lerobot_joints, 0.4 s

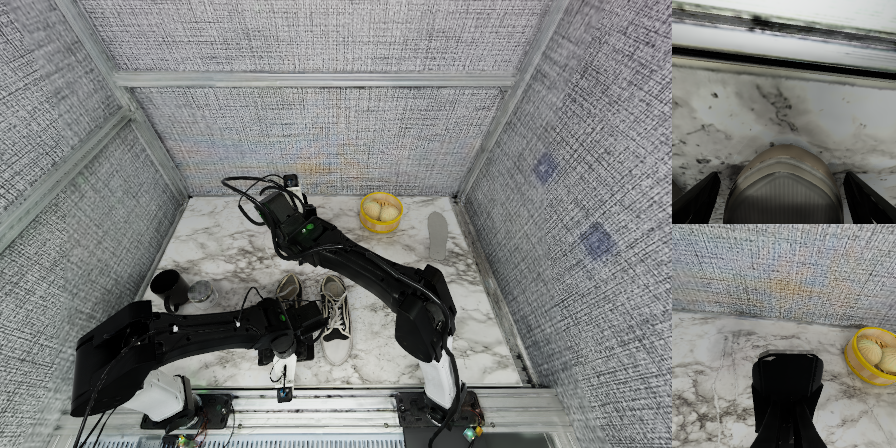R joints 50 116 107 -29 42 24, 433 42 265, 89 3 -46, 6 -100 6, 7. L joints -62 95 53 -48 0 112, 122 70 27, -1 1 -100, -10 100 1, 89. Camera -59 -53 800, 64 -1 -77, -1 -100 0
{"right_j1.pos": 49.9, "right_j2.pos": 115.8, "right_j3.pos": 107.0, "right_j4.pos": -29.0, "right_j5.pos": 41.7, "right_j6.pos": 23.8, "right_grip.pos": 8, "left_j1.pos": -62.0, "left_j2.pos": 95.5, "left_j3.pos": 52.9, "left_j4.pos": -48.1, "left_j5.pos": 0.5, "left_j6.pos": 112.1, "left_grip.pos": 98}

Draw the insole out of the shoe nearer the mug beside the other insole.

{"right_j1.pos": 45.0, "right_j2.pos": 104.0, "right_j3.pos": 87.6, "right_j4.pos": -7.8, "right_j5.pos": 43.2, "right_j6.pos": 15.6, "right_grip.pos": 0, "left_j1.pos": -62.0, "left_j2.pos": 94.1, "left_j3.pos": 54.8, "left_j4.pos": -52.2, "left_j5.pos": 0.5, "left_j6.pos": 111.8, "left_grip.pos": 96}
